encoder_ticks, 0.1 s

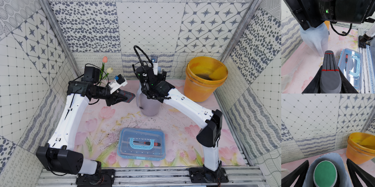R joints 48 115 119 -27 62 20, 456 -18 370, 94 -26 -21, -27 -96 1, 86. L joints -9 81 92 -66 45 48, 302 146 330, 28 -77 -58, -94 -34 -1, 26. Camera -133 69 885, 63 -1 -77, -1 -100 0
2590,3356,3399,1741,2759,2280,86,1946,2969,3100,1296,2561,2590,26

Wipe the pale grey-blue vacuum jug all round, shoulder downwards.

2590,3359,3400,1746,2757,2280,87,1946,2969,3100,1296,2561,2590,12
